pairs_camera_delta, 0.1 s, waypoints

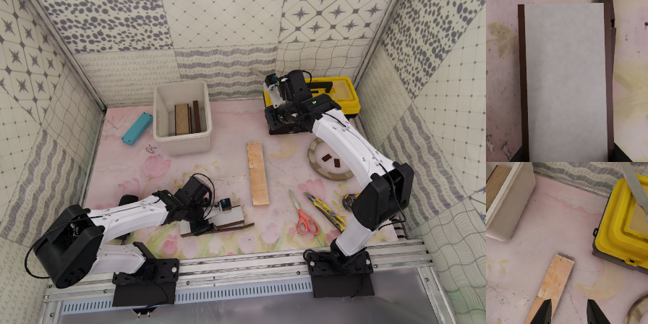R 93 -150 853, -30 -12 95, 89 -38 24, 31. L -107 200 909, 41 38 83, 24 83 -50, 60. Camera 920, 0 -52 -85

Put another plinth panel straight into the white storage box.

R: position x=+0 y=-1 z=+0 rotation rx=+0.0 ry=+0.0 rz=+0.0 grip=+1 | L: position x=+0 y=-12 z=-39 rotation rx=+0.1 ry=+0.1 rz=+0.9 grip=-41
